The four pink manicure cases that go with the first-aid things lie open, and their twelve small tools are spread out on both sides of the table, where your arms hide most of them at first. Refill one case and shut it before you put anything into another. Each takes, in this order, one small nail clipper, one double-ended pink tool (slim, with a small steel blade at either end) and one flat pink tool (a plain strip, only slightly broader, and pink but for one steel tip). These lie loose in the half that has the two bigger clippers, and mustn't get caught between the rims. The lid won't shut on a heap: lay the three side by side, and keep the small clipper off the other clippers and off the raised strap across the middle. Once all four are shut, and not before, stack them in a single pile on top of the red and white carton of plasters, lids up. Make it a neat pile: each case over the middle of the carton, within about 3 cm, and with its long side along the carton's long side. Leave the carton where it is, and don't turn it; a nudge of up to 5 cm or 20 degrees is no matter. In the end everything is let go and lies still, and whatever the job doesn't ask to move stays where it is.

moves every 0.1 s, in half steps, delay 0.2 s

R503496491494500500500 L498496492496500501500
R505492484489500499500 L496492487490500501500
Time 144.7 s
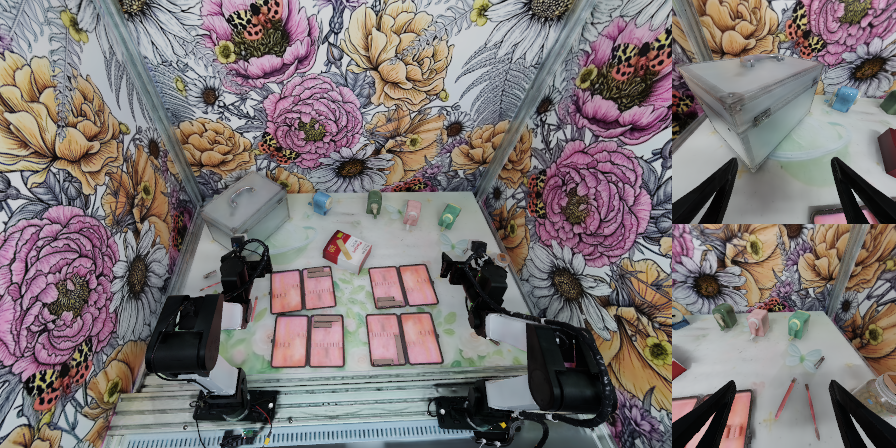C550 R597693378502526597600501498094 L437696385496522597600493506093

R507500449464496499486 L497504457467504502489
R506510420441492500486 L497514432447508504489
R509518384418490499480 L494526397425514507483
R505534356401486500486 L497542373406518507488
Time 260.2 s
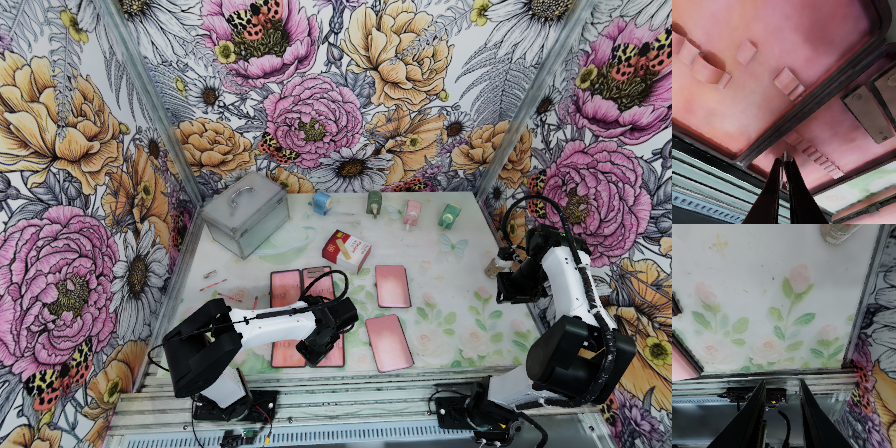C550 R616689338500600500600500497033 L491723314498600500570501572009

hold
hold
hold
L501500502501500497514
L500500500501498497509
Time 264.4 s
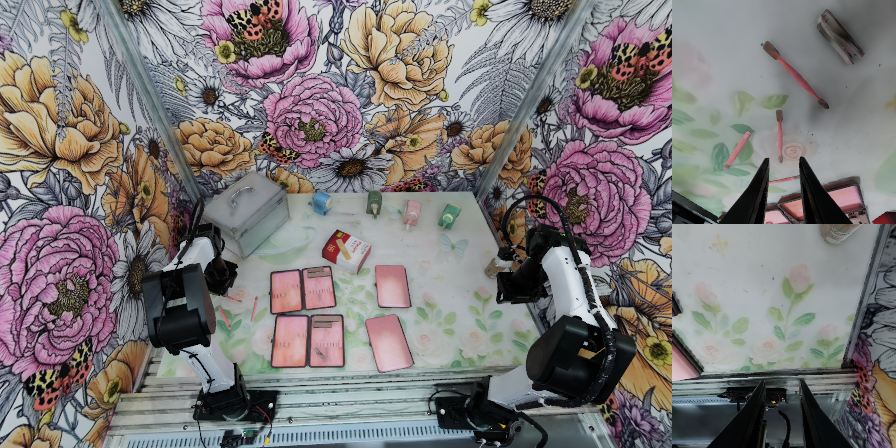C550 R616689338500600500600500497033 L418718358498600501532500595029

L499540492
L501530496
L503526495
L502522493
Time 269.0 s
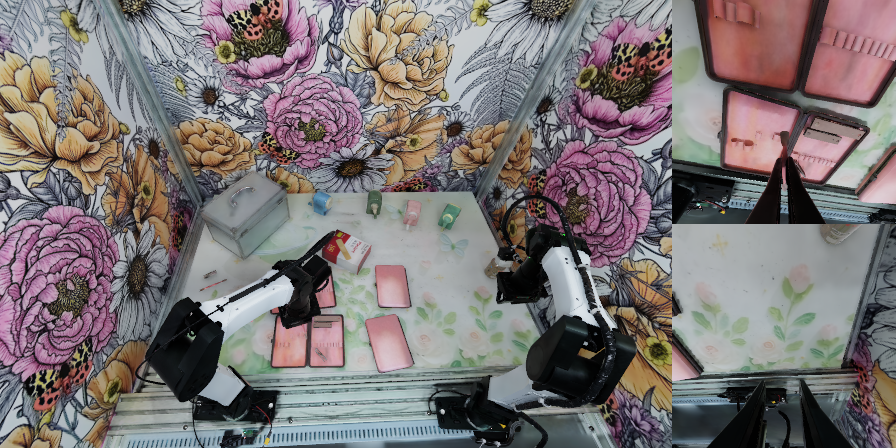C550 R616689338500600500600500497033 L482711330500600502596500527006

L584538475505528494500
L525542479499512503500
L492538482495504510500
L484522484497502509500
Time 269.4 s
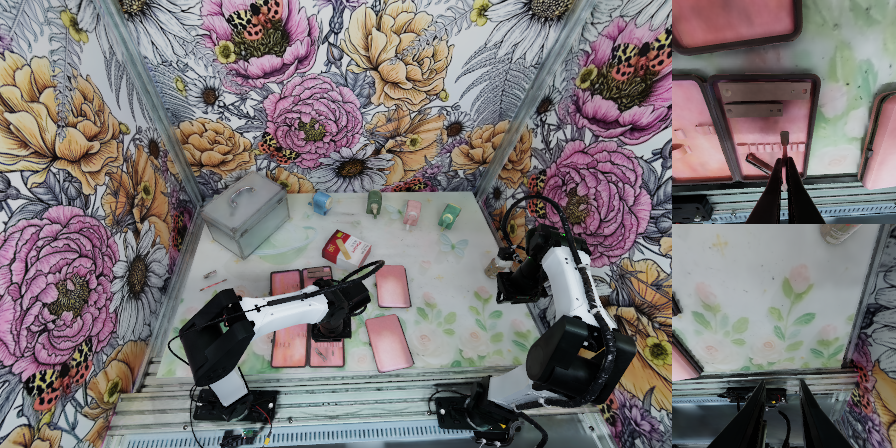C550 R616689338500600500600500497033 L501717323503600504600497502006

L488510489497500505500
L494500494
L494498494
L494498494
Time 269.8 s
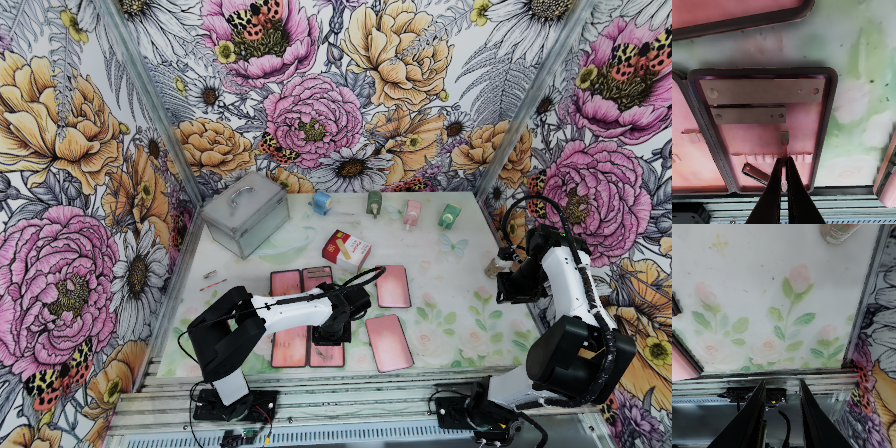C550 R616689338500600500600500497033 L500722322500600502600500501006

L494498494
L494498494
L496496495
L497496497
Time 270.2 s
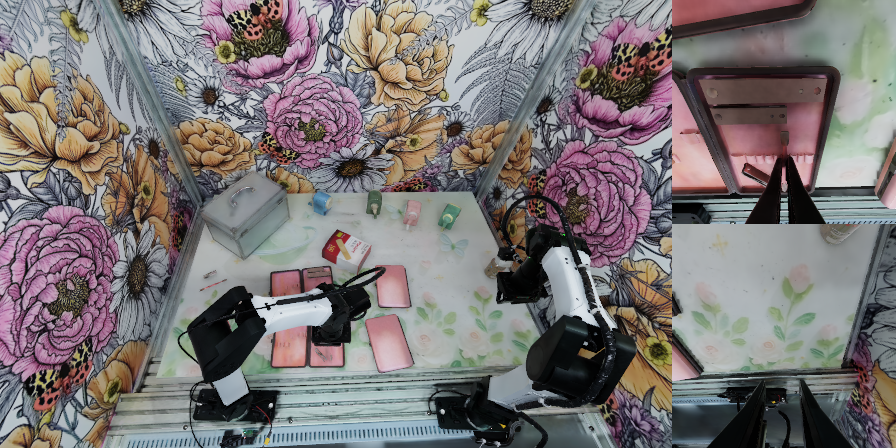C550 R616689338500600500600500497033 L500722322500600501600500501006

L497494497
L497494499
L497494499
L500496500
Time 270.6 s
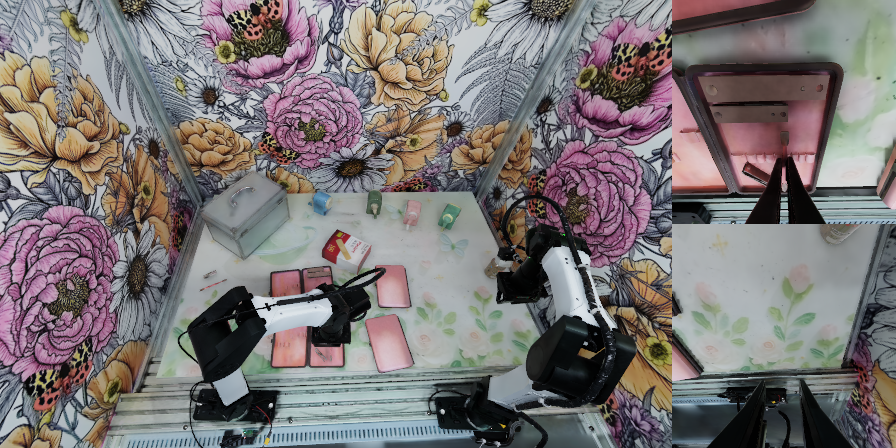C550 R616689338500600500600500497033 L499722321499600501600501501006

L501496502
hold
hold
hold
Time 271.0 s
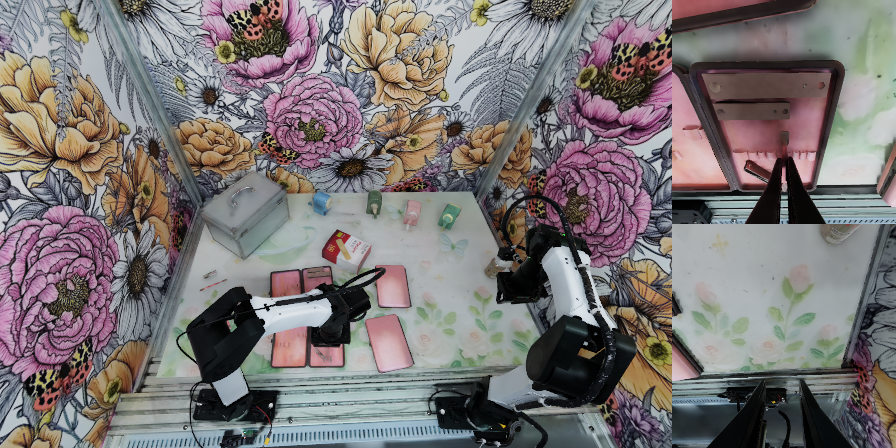C550 R616689338500600500600500497033 L499721321499600501600501501006

L501498502502500499514
L501498502502500499510
L501482502500500500505
L501466502
L462444514499510503500
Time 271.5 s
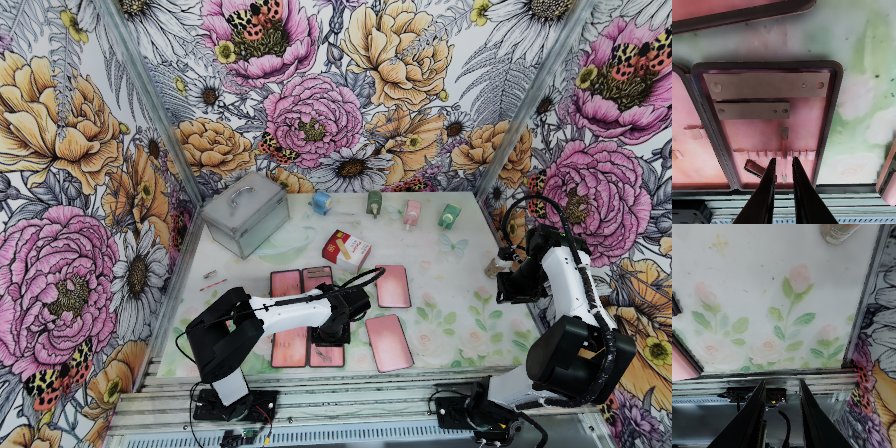C550 R616689338500600500600500497033 L499721321499600501600501501016

L427428529499520504500
L385436555503530501505
L365450577504538501505
L354480588509536501507
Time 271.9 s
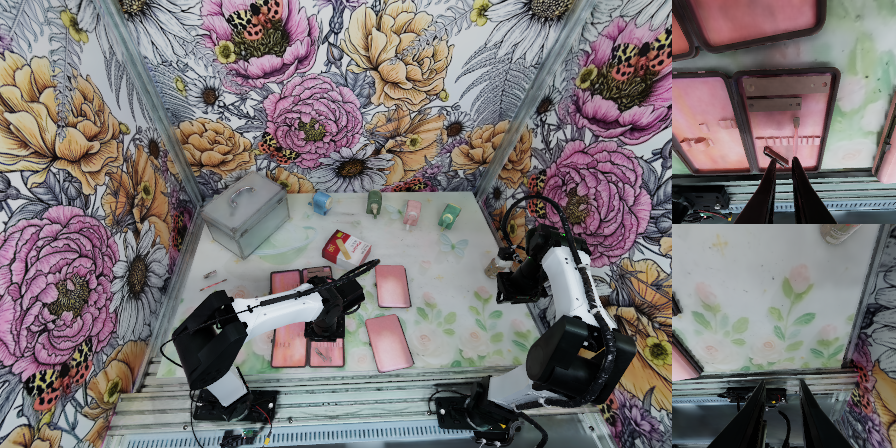C550 R616689338500600500600500497033 L493713324500600502600500498017

L348506590508532504505
L345528581504522505507
L347536580504516505500
L365540564501508504505
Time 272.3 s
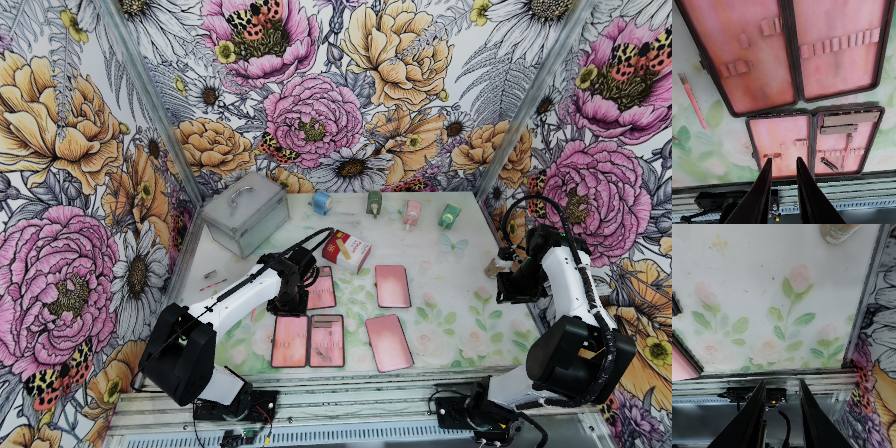C550 R616689338500600500600500497033 L468708338501600505600500494025

L384546551497502503500
L420540532494500500500
L446532521494498500500
L476520518
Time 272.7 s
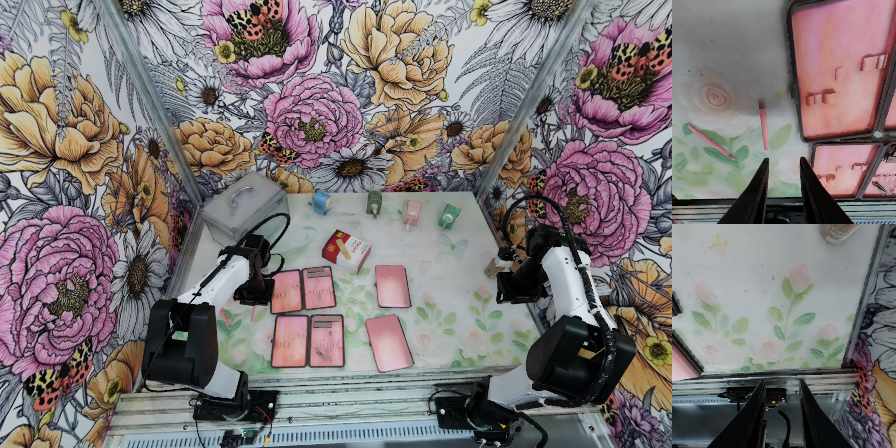C550 R616689338500600500600500497033 L445713347498600504600502499030

L491512518
L497508518
L497506518
L497506518
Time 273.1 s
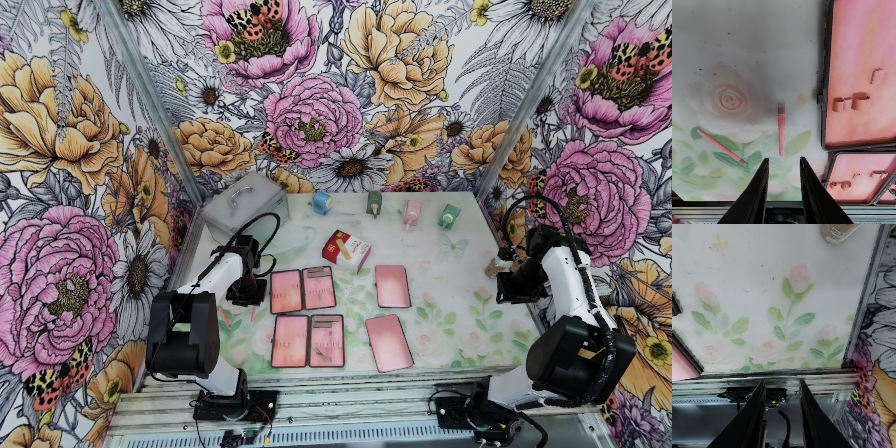C550 R616689338500600500600500497033 L441716347498600501600502500030

L497506518
L497504516
L498500513
L501500508
